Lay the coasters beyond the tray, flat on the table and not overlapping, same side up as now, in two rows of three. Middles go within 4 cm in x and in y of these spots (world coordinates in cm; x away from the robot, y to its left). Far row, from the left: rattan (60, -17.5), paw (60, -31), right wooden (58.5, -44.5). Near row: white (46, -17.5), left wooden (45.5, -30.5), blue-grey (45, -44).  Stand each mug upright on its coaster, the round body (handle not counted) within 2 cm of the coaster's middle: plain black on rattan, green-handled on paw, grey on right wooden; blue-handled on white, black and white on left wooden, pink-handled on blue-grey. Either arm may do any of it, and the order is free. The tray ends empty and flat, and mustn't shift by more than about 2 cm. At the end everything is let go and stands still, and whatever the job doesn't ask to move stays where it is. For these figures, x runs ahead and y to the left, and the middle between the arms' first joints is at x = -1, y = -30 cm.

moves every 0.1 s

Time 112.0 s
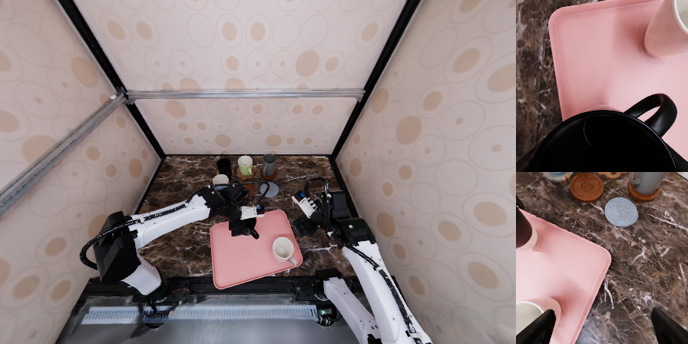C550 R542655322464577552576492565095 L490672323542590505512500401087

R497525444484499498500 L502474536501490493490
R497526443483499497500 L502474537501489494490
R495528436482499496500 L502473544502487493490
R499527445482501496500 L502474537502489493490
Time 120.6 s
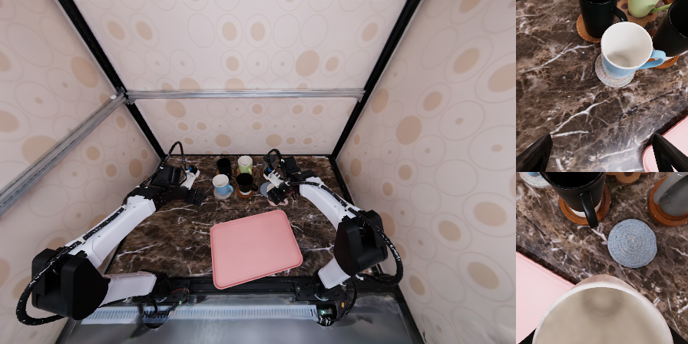C550 R520667356469589533571499571079 L431661352522580555594498466095

R494488513502499503490 L481505490499491503500
R495488511502499503490 L482506490498491503500
R495489510501499503490 L482506491498491503500
R495488510501499503490 L482505491498491503500
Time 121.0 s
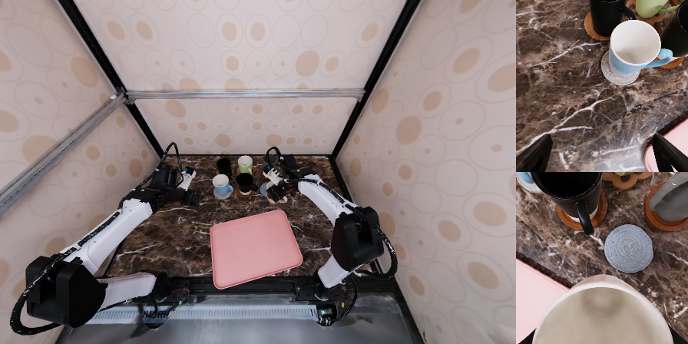C550 R520666359468589533570498571079 L428660350520580557595498470095

R495489509501499503490 L483506491498492503500
R496489506501499503490 L486506492498493503500
R496490504501499503490 L488506493498494503500
R496489503501499503490 L490507494497495503500
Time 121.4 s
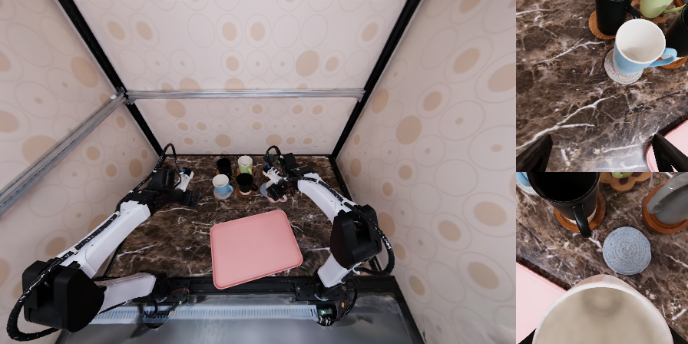C550 R520666360468589534570498571079 L426660349518580558596498472095

R495489503501499503490 L490506494497495503500
R495489503501499503490 L490506494497495503500
R496489503501499503490 L491506494497495503500
R496491503501499503490 L492506494497496503500
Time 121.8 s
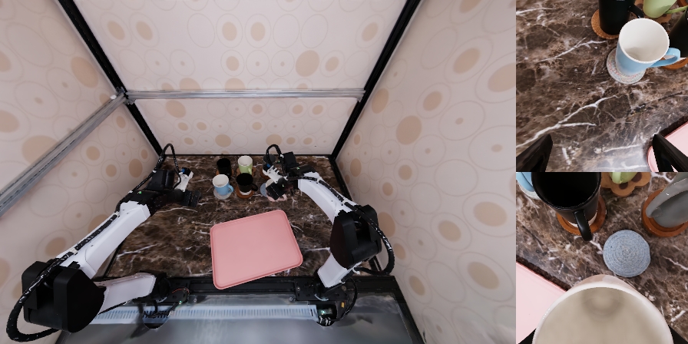C550 R519665361467588534570499571079 L425660349517580558597498474095

R498495501 L494505495497497502500
L496504496498498502500
L498503497
L500502498
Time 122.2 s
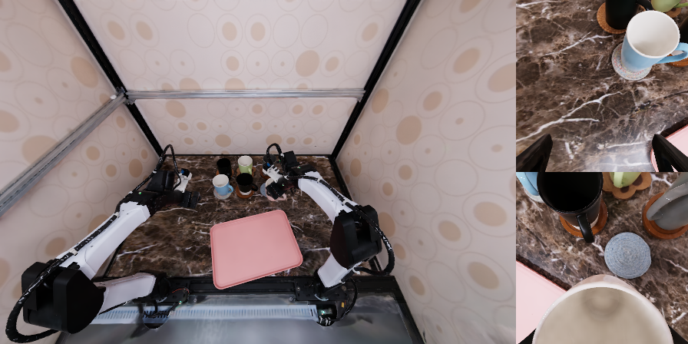C550 R519664361466588534570500572079 L424662348514581557597500477095

hold
hold
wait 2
R498504515
R497510529
